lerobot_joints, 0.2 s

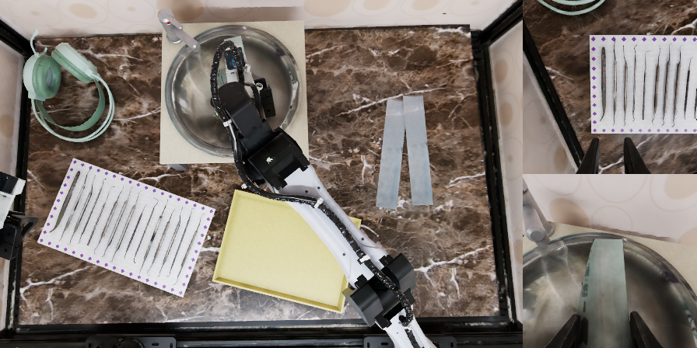R joints 38 141 134 -29 22 13, 560 52 182, 81 16 -57, 22 -98 3, 44. L joints 39 96 79 -64 16 58, 292 482 151, 30 -12 -95, -34 -94 1, 20. Camera 282 2 885, 13 1 -99, -1 -100 -2
{"right_j1.pos": 38.2, "right_j2.pos": 141.2, "right_j3.pos": 133.6, "right_j4.pos": -29.3, "right_j5.pos": 22.0, "right_j6.pos": 13.2, "right_grip.pos": 47, "left_j1.pos": 39.3, "left_j2.pos": 96.0, "left_j3.pos": 79.1, "left_j4.pos": -63.6, "left_j5.pos": 16.4, "left_j6.pos": 57.8, "left_grip.pos": 21}

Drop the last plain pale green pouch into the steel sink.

{"right_j1.pos": 39.0, "right_j2.pos": 142.0, "right_j3.pos": 133.4, "right_j4.pos": -26.2, "right_j5.pos": 19.6, "right_j6.pos": 12.0, "right_grip.pos": 30, "left_j1.pos": 39.3, "left_j2.pos": 96.0, "left_j3.pos": 79.1, "left_j4.pos": -63.6, "left_j5.pos": 16.4, "left_j6.pos": 57.8, "left_grip.pos": 22}
